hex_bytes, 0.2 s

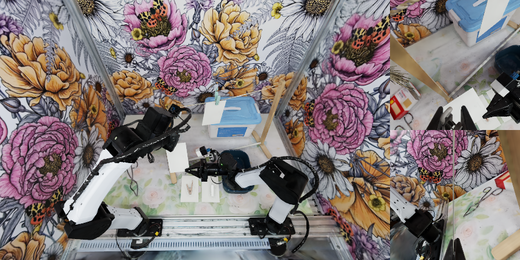R -33 706 358, -100 1 -1, 0 51 86, 1. L -87 493 403, 26 66 70, 88 15 -46, 20. Camera 882, 0 76 65, 100 0 0

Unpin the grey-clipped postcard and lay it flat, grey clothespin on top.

7637C889E79A7B28FEFFF6A179987880370F777E78
